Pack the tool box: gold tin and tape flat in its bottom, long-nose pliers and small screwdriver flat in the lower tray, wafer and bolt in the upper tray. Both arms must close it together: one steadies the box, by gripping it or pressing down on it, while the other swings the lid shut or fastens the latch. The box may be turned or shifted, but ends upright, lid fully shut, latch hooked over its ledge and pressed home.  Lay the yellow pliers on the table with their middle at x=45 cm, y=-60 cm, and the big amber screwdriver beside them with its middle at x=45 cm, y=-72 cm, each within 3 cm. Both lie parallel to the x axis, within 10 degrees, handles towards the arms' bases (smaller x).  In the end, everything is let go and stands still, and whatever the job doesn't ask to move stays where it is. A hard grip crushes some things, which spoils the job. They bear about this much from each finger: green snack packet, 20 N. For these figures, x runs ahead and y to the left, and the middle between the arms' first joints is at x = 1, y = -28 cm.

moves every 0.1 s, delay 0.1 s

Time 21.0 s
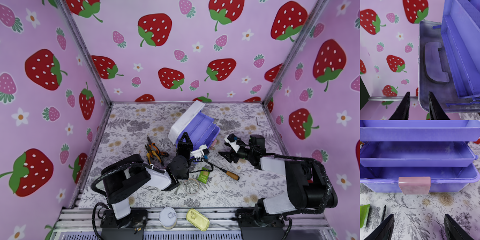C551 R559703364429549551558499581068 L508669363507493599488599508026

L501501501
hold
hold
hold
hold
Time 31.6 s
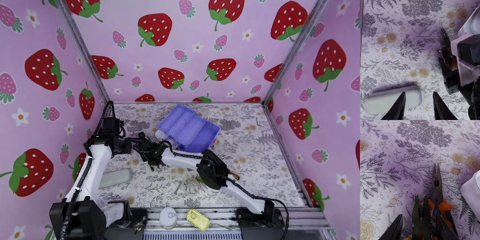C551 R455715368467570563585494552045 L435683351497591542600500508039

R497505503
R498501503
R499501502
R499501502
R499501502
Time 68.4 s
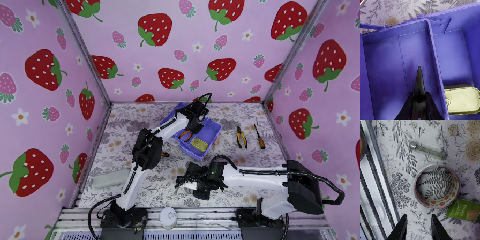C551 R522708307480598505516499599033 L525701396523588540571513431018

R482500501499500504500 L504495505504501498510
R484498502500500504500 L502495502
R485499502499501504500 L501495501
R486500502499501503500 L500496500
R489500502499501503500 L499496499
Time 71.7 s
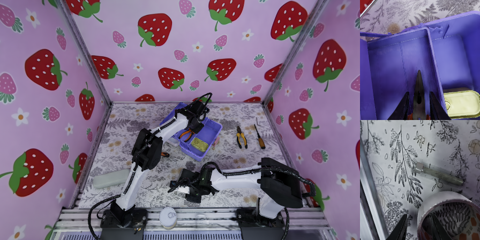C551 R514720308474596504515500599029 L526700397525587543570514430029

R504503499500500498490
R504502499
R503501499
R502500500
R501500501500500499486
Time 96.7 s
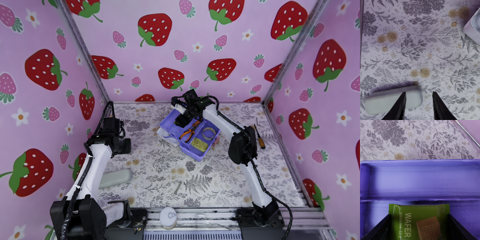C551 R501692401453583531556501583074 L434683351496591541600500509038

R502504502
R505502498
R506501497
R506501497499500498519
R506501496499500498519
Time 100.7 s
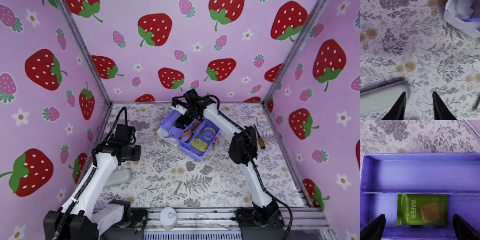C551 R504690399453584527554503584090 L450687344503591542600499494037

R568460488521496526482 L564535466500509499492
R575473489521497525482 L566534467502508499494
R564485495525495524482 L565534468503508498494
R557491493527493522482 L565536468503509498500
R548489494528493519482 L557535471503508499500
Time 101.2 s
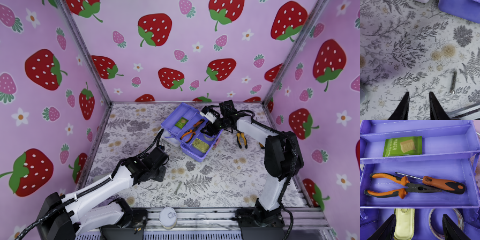C551 R538693388439572534557510582060 L480699326515592537594498467027

R544485495528494516482 L551532474503507500500
R535483499525495513482 L538527480503505501500
R530486499521497510482 L528525483503505502500
R515483502517496507482 L514517493503501501500
R503479504515495505482 L504510499503499501500
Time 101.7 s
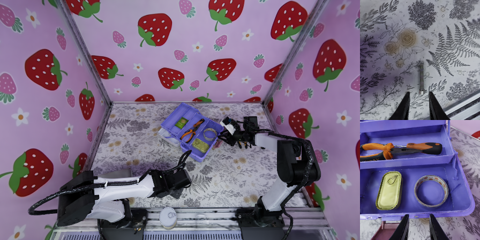C551 R559702383432559544559508581025 L499710314520592534587499451027

R494473507514495504486 L498506504503497501500
R494474506513495504489 L494506503502497502500
R494476505511496503493 L493507503502497503500
R494477504511496503500 L493507502502498503500
R495481504509497503500 L493507502501498503500
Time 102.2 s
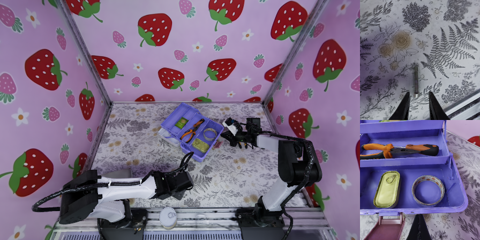C551 R560700384430555546557504582000 L501710314522591535587498452027

R497488503506498502500 L494507500500499503500
R499496501 L496505500
L498502500
hold
hold
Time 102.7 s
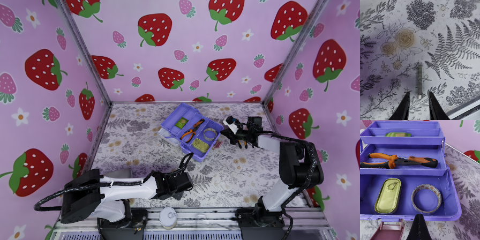C551 R559695385427549548555500584000 L499711315519591536588500453027

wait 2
L504508501501500498500
L508515503501500497500
L508521504
L508520506
L508515506501501497500
L507513505
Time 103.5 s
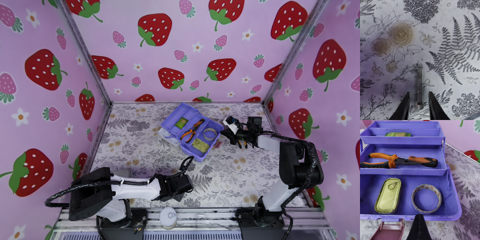C551 R559695385427549548555500584000 L500719315518591536588501453027

L505509504500501499500
L503507502
L503503502
L502501501
hold
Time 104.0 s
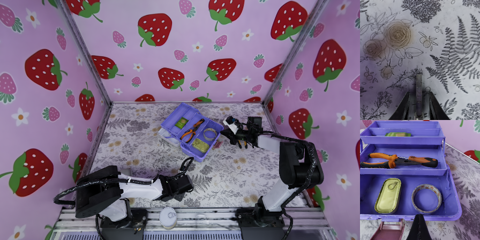C551 R559695385427549548555500584000 L500722316519591537589500454027

hold
L500501500500502500489
L500502499500502500489
L501501499499501500494
L500501499
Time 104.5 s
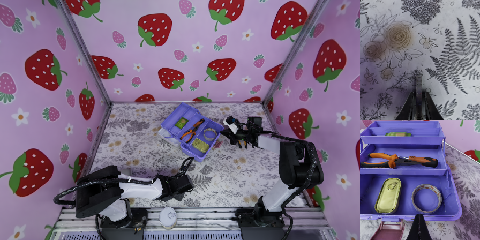C551 R559695384427550548555500584000 L501722317519591537588501453016

L500501498
L500501498
L500501498499500500484
L500501498499500500484
L500501498499501500494
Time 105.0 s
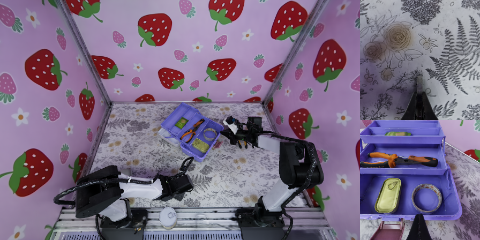C551 R559696384428550548555500584000 L501722317519591537588501453007

L500501498499501500494
L500501498499501500494
L498500497499500501494
L497498497498500502494
L495493497498500502494
L494488496498500503494
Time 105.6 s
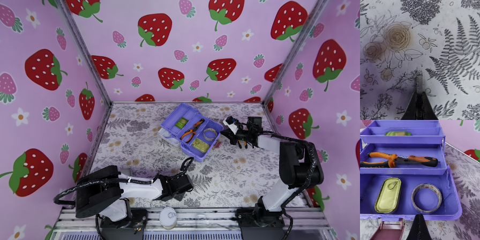C551 R559696384428550548555500584000 L501722317519591537588501452007

L495480496498500503494
L497473498
L505467502501500498494
L508466504502499496494
L506475503502499497494
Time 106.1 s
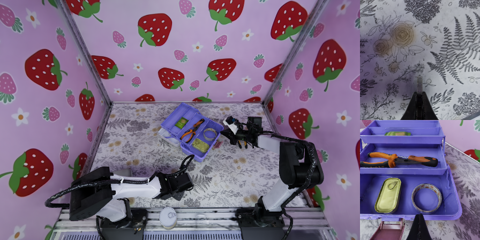C551 R559696384428550548555500584000 L499717315517592534588502452007

L504483502502499498494
L502488501
L503488502502499498494
L504488503502499497494
L505488503502499496494
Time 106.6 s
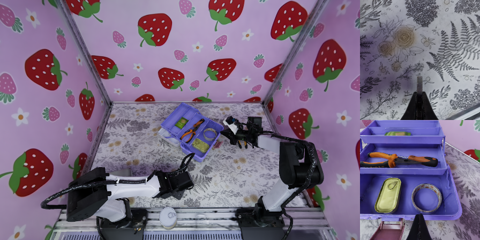C551 R559696384428550548555500583000 L499714315516593534588502452007

L505489503502499497494
L504492503502499498494
L502496502
hold
L499500502
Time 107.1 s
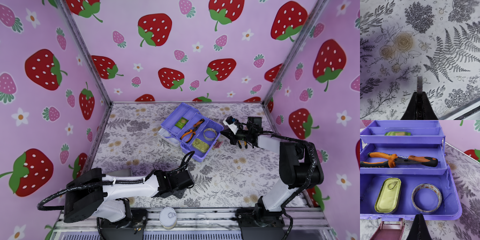C551 R559696384428550548555500584000 L501711316519592535588500452007

hold
hold
hold
hold
hold
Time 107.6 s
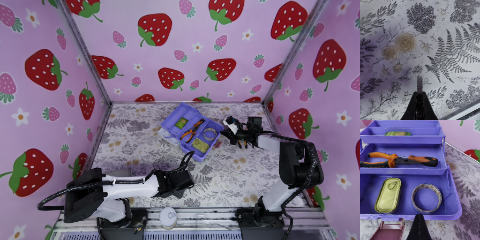C551 R559696384428550548555500584000 L500711316518591536588501453007

hold
L496493511498504502494
L492486522496508504494
L489474539495510505494
L488468546494512504494
L488464554493513504494
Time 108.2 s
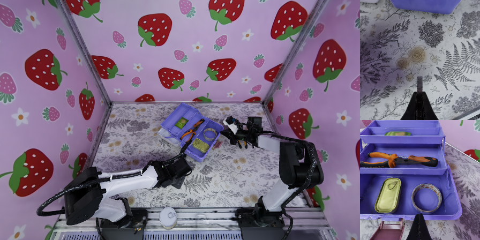C551 R559696384428550548555500583000 L498704328517592536589502453007

L487466557492513504494
L487467560492513504494
L488467560492513502494
L490470564493514500494
L491473567494513499494
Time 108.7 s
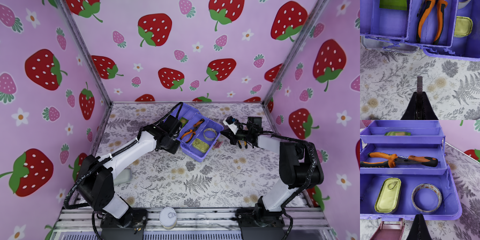C551 R559696384428550548555500583000 L492685359517592535587503451007

L492485571496513498494
L493494574498512497494
L495510566500510497494
L498521559502509496494
L503534533501507497494
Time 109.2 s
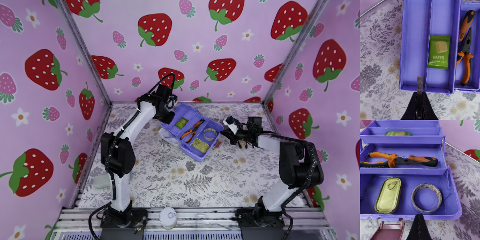C551 R559696384428550548555500583000 L485678393519591537585503448007

L508539519501506496494
L509538505500505496494
L508538499498505496494
L508526499499504496494
L509514502500504496494
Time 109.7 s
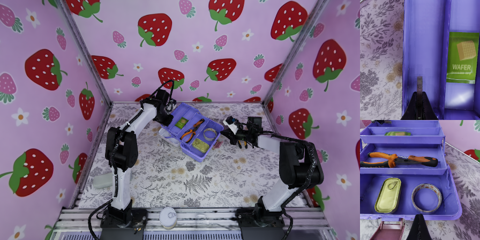C551 R559696384428550548555500583000 L483693397519592533584502446007

L510507504501504496494
L509506503501504496494
L508507502500504496522
L508507501500504496522
L507508499499503497516
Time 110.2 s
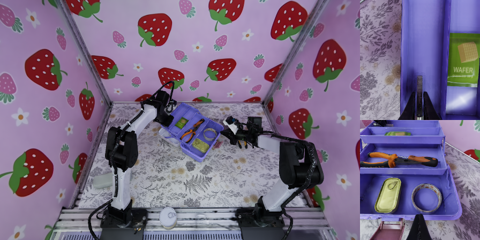C551 R559696384428550548555500583000 L484692398521591535583502445020

L505508498498502498500
L502506499
L500505499
L500502499
hold
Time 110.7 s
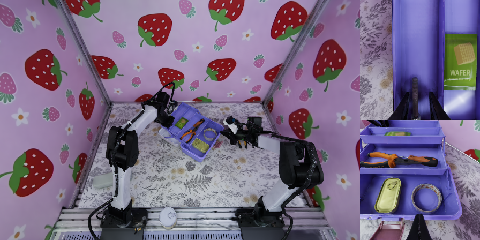C551 R559696384428550548555500583000 L486694398524591533582500443028

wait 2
L500485498
L501470497499500499500
L503449503508499490500
L506435510516499481500
L490441503527500470494
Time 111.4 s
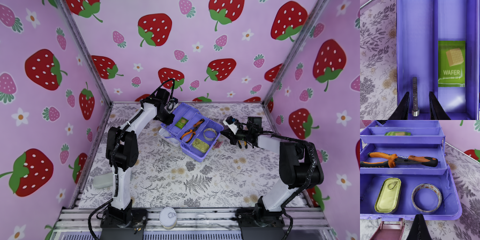C551 R559696384428550548555500583000 L487689399527590535582498442028

L474440501538500462494
L455468501541499464495
L450488512544500469500
L470515517533501480500
L487531516521501489500
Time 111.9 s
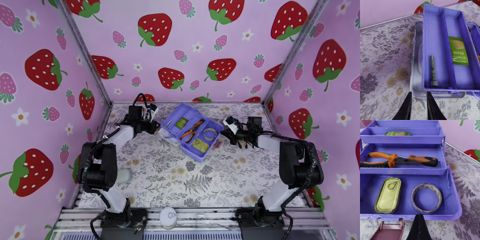C551 R559696384428550548555500583000 L468692392550563559583484447021

L509524520514502494500
L518521519508503496500
L516505516507502497500
L510493513507501498500
L504486510506500498500
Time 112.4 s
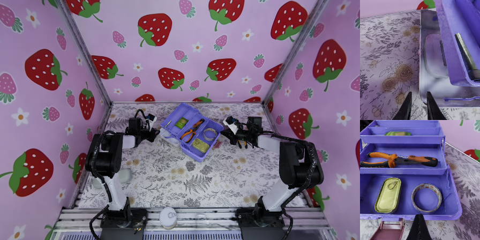C551 R559696384428550548555500583000 L469708395554556562581483445021

L503487509505500498500
L502488508505500498500
L502488508505500498500
L502489507504500499500
L502492505
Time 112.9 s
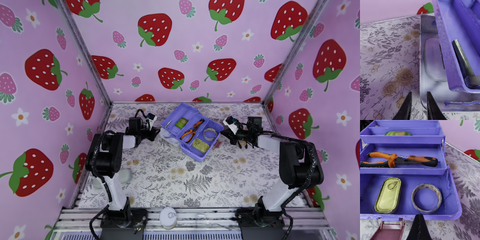C551 R559696384428550548555500583000 L469706396555554564582484444021

L502493504
L502495502
L501497501
hold
hold
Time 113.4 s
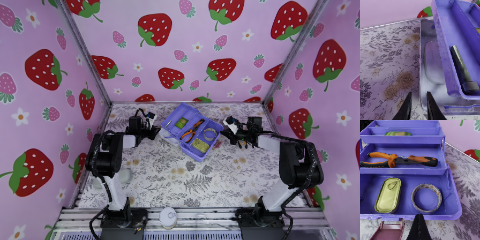C551 R559696384428550548555500583000 L469705398555552565581484444021

hold
L505504506
L509510512501499500500
L512517512
L512524507498499500500
L507519502
L506510501
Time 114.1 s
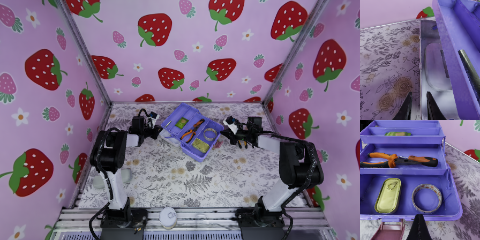C551 R559696384428550548555500583000 L472708401555551566581484444021

R496508505502501500500 L504506500
R493517510503503500500 L504505499
R493525508502502500500 L504505499500500501491
R494533503498502500500 L504505499500500501491
R500529499496502498500 L502505499500500501488
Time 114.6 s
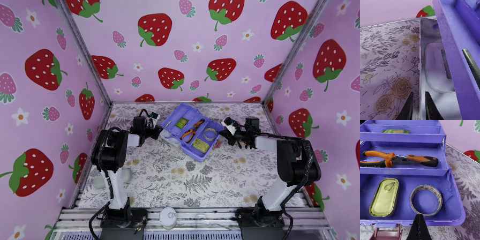C551 R558699386428549549555498583000 L473709401555551566581484444014

R503522498496502497500 L499505499499500501490
R503517498497501496500 L498505499499500501493
R504517498497500496500 L498505498499500501495
R503516497496500497500 L495493499505499513495
R502515497496500498500 L491481499511497525494
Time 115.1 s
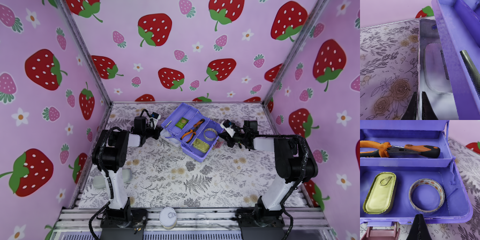C551 R558704386430552549556498583000 L474709402555551566581485444007

R501514497496500498500 L493466498518497533494
R501514497495501498500 L495453496522497538494
R501514497495501499500 L498449492523496539494
R502514497495501499500 L500450490523496539494
R502514497495501499500 L503452487523495538494
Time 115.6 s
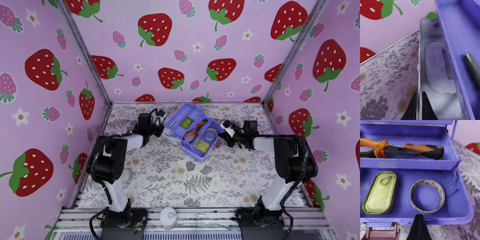C551 R558704386430552549556497583000 L476695401538551577580524445007

R501514496495501499500 L505454485523494537494
R502513495495501499500 L508456482523494536494
R502513495495501498500 L511457481524493536494
R502513495495501498500 L514461479524493535494
R502513495495501498500 L516462477524493534494
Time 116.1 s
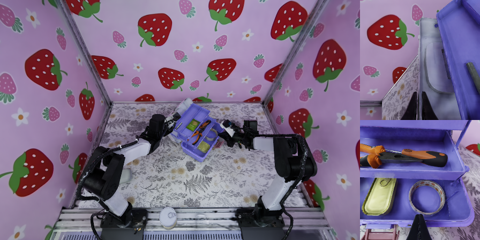C551 R558704386430551549556497583000 L487676394517536592556573461007

R502513494495501498500 L518466475524493533494
R502513494495501498500 L519468474524493532494
R502513494495501498500 L521473473524493530494
R502513494495501498500 L523476473524493529494
R502513494495501498500 L525488474520496526494
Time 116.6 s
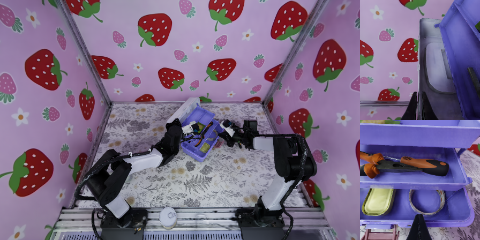C551 R558704386429551549555497583000 L500668385507515599524596483007

R502513494495501498500 L526499475516498523494
R502513494495501498500 L514501483510498514494
R502513494495501498500 L504501491506498507494
R502513494495501498500 L497501496502499503494
R502513494495501498500 L495501498
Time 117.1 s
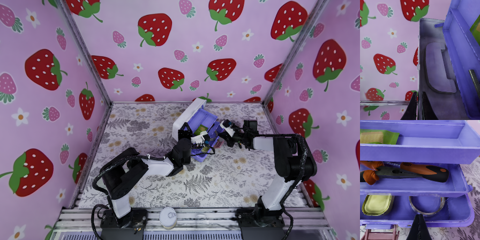C551 R558704386429551549555497583000 L509667378505500600500600500007

R502513494495501498500 L494501498
R502513494495501498500 L494501498
R503513494495502498500 L494501498
R503513494495502498500 L494501499
R503512494495502498500 L495501499
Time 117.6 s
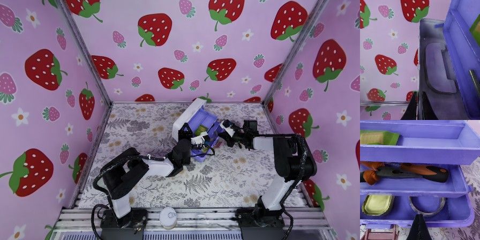C551 R558704386429551549555497583000 L510668378506500600499600501007

R503512494495502498500 L495501499
R503513494495502498500 L495501500500498499520
R503513494495502498500 L495501500499498499520
R503512495495502498500 L495501500499499499515
R503512495495502498500 L497496501
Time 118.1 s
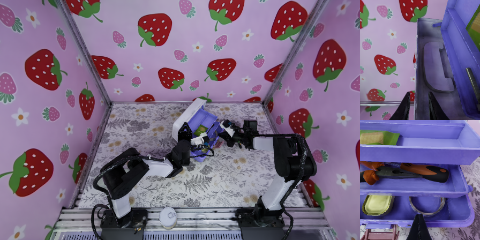C551 R558704386429551549555497583000 L509669377506500600498600500026

R503512494495502498500 L498496501
R503512495495502498500 L499496500
R503513494495502498500 L500496500
R503512494495502498500 L500495500
R503512494495502498500 L500495487500497498500
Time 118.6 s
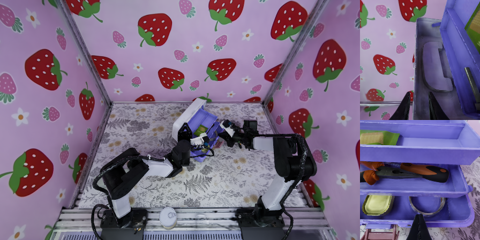C551 R558704386429551549555497583000 L509669377506501600499600499026

R503513494495502498500 L499495475498495497500
R500504494496501501500 L503499459497498497500
R498496494498499504500 L506505448495502498500
R507492485498499504500 L499489463491510486500
R517488477497498503500 L492470481488517473500
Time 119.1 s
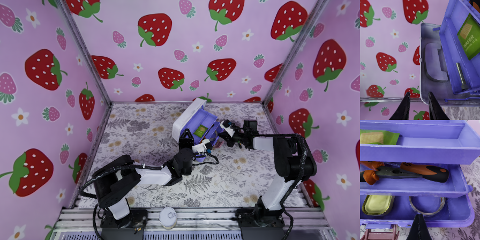C551 R558704386429551549555497583000 L511666364508503600504600497026

R527487469498498503500 L479455503483523455522
R535485468501498502500 L476458514479529444522
R523478468507497503500 L482488520473533442526
R509475467511496503500 L493511521469536442515
R492478463511495504500 L501527521463537443521
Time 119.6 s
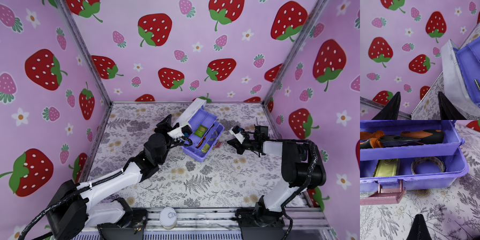C551 R571708374433557547560505580000 L494645368530502595561577480058

R483481465510495505500 L502530519460537444514
R484479481511495505500 L507531520456535445520
R488475497513496504500 L511528521454533447514
R493472509513497504500 L520517524453530448511
R494472510513497504500 L523506527454527449500
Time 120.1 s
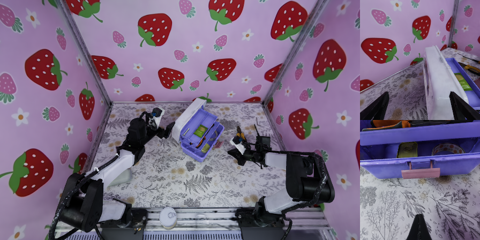C551 R569710361432558545558506581000 L486660381560516578579501439089

R494473510512497504500 L527506528453526451500
R494473509512497504500 L528512529451525454500
R494476508511497504500 L531527530449524459500
R495483505507497504500 L533539532448524463500
R497491503504498503500 L532548529453521470500
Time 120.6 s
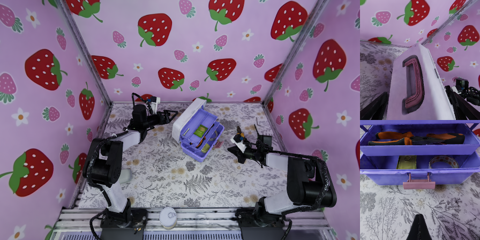C551 R568705363430552549557500582000 L494669397585514551542423452091

R499497501 L529554526458519475500
L523548519470515483500
L518540516480512488500
R501502500 L512522508490509493500
R501502500 L508508502498507495500
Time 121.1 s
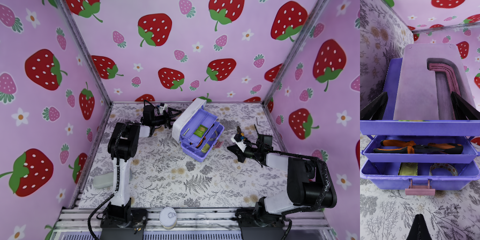C551 R567703364428549549556499583000 L502691409594511533514401494091

R501502500 L506502497501505497500
R501502500 L505502497503504498500
R501502500 L505504498503504499500
L505506498503504500500
L504507498503503500500
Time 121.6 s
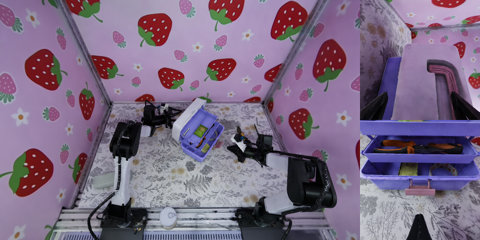C551 R567703364428549549556499583000 L503690409595508530510401496091

L503507498
L501504499
hold
hold
hold
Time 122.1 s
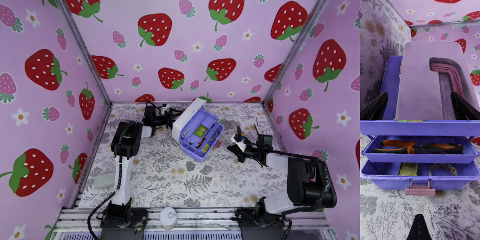C551 R567703364428549549556499583000 L504692409596507528509401494091

hold
L503500499
L506499497
L509500495
L511501493
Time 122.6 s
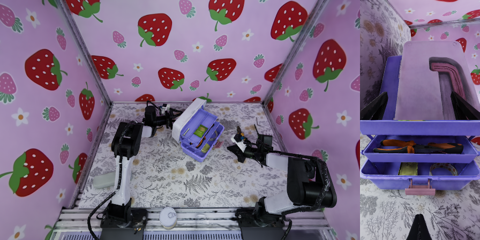C551 R567703364428549549556500583000 L505691408596507527510401492091

L510502493
L508504493499497500500
L506503495499497500500
L504502496499497500500
L503501498498497500500
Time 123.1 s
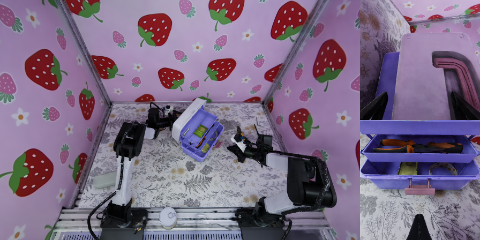C551 R567703364428549549556499583000 L509693405596507526510401491091

L502502498498497500500
L501502498497498500500
L500502498497498500500
L499501499497498500494
L499502499497498500494
